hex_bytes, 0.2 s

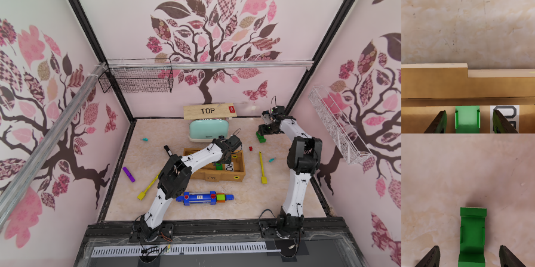R 399 806 675, -11 88 46, 98 3 18, 61. L 104 806 474, 3 92 39, 100 -1 -5, 47. Camera 888, -1 77 64, 100 1 0

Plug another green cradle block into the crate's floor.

83A82681F7CD8068275328008008008008008007C3
